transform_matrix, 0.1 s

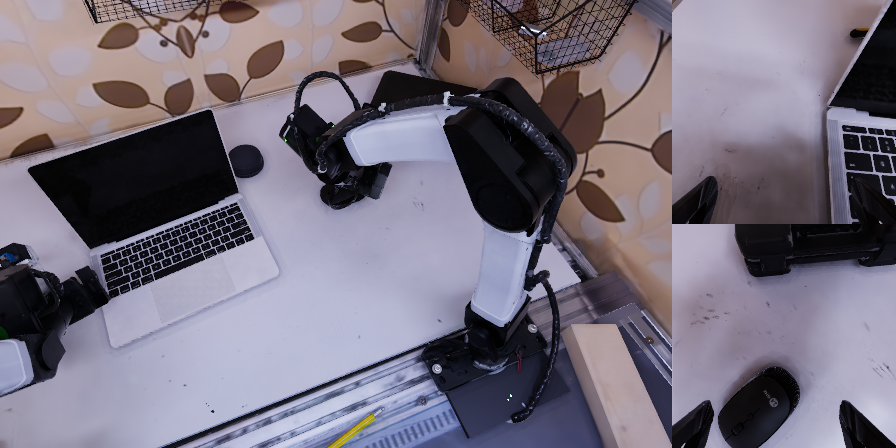R 378 -234 85, 48 -45 -75, -72 -69 -5, 87. L 345 322 41, 77 8 -63, 17 -98 8, 93. Camera -117 3 715, 52 -20 -83, -36 -93 0
right matrix: 0.498 -0.721 0.481 0.378 -0.568 -0.691 -0.447 -0.234 0.655 -0.051 -0.754 0.085; gripper: 0.087
left matrix: 0.615 0.170 0.770 0.345 0.167 -0.982 0.084 0.322 0.771 0.077 -0.633 0.041; gripper: 0.093

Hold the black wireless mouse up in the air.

right matrix: 0.423 -0.856 0.296 0.371 -0.706 -0.516 -0.484 -0.230 0.567 -0.004 -0.823 0.080; gripper: 0.086
